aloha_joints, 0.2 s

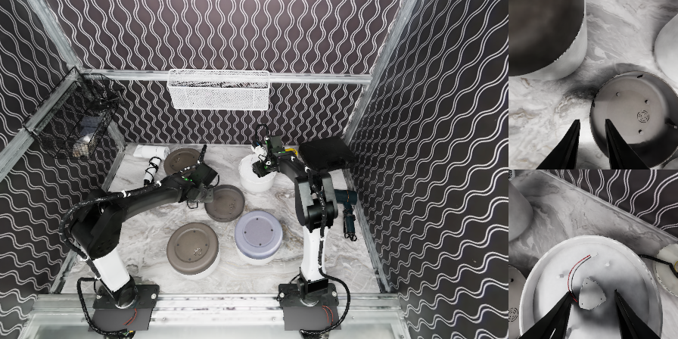R joints 13 116 86 -25 -13 -17, 495 -150 89, 49 35 -80, 57 -82 0, 57. L joints -39 103 71 -34 -17 -37, 354 84 82, 48 -1 -88, 3 -100 2, 34. Camera -153 -94 885, 62 -3 -78, -1 -100 3
[-0.681, 1.797, 1.235, -0.587, -0.294, -0.641, 0.36, 0.225, 2.031, 1.509, -0.438, -0.225, -0.299, 0.61]

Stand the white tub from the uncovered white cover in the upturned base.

[-0.680, 1.774, 1.287, -0.687, -0.292, -0.640, 0.36, 0.223, 2.029, 1.501, -0.430, -0.234, -0.302, 0.60]
